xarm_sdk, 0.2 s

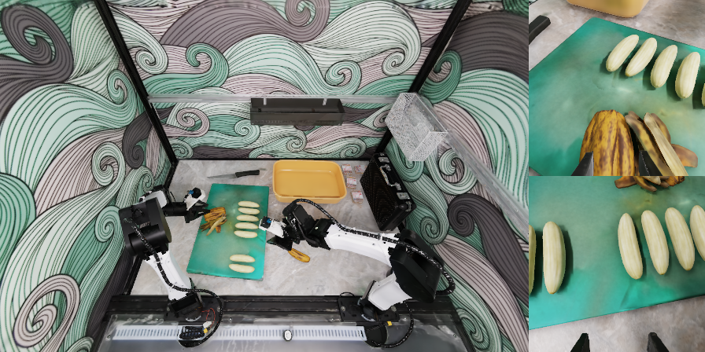R 228 34 106, 21 66 -72, 97 -24 6, 39. L 365 312 90, 34 -79 -51, -92 -39 0, 30. Camera -134 62 892, 65 0 -76, 0 -100 0
right.set_servo_cartesian([227.7, 33.9, 106.4, 174.9, -43.6, 79.6])
right.set_gripper_position(356)
left.set_servo_cartesian([365.5, 311.6, 89.7, 180.0, -59.4, -66.7])
left.set_gripper_position(273)

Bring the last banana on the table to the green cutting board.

right.set_servo_cartesian([213.0, 0.5, 104.9, 170.8, -40.7, 77.4])
right.set_gripper_position(361)
left.set_servo_cartesian([365.6, 311.6, 89.9, 180.0, -59.4, -66.7])
left.set_gripper_position(279)
